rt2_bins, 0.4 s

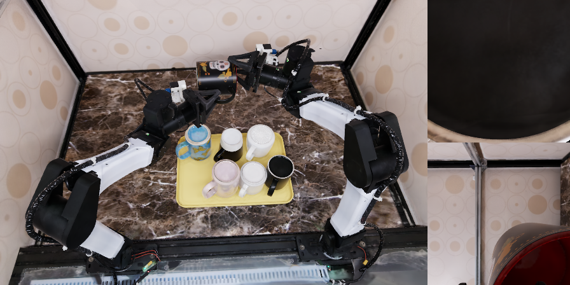R 463 -42 291, 42 91 1, -1 1 -100, 46. L 380 11 258, 58 -81 -7, 9 -2 100, 14. Camera -111 33 837, 51 -1 -86, -5 -100 -2

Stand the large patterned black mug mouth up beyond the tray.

0 128 128 128 128 128 128 231 128 128 126 129 130 128 255
